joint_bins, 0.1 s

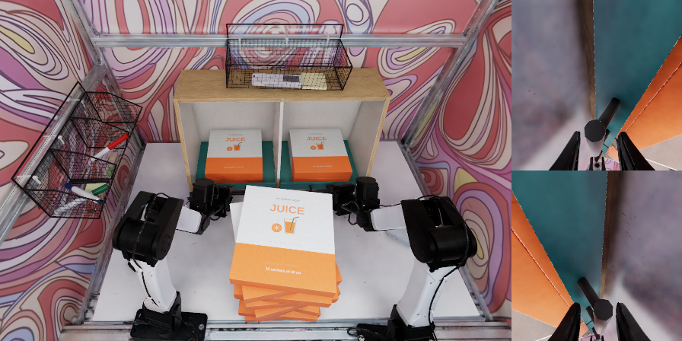R joints 10 111 46 31 -19 94, 450 -169 39, 72 46 -53, -57 -4 -82, 32. L joints -11 104 37 35 12 -98, 423 189 43, 78 -36 -52, 57 4 82, 32. Camera -140 57 870, 63 4 -78, 6 -100 0

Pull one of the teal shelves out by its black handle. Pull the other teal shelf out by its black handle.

128 128 128 128 128 128 73 128 128 128 128 128 128 73
